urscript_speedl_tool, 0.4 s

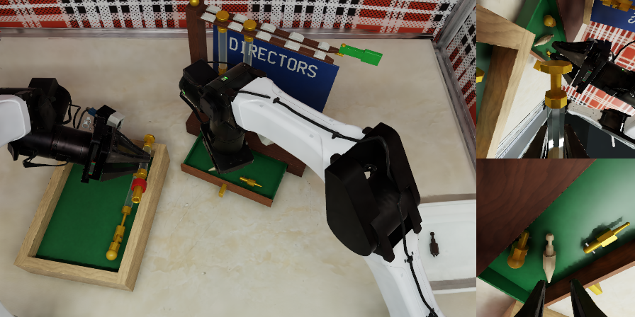R -8 702 366, -5 100 3, 40 5 -92, 24. L -153 625 326, 92 40 -4, 39 -86 33, 14. Camera 755, 2 88 47, 100 -3 0

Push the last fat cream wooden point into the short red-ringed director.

speedl(in_tool([0.000, -0.001, 0.001, 0.01, 0.00, -0.01]), a=5) # right
rq_move(186) # right
speedl(in_tool([0.000, 0.000, 0.000, 0.00, 0.00, 0.00]), a=5) # left
rq_move(255) # left
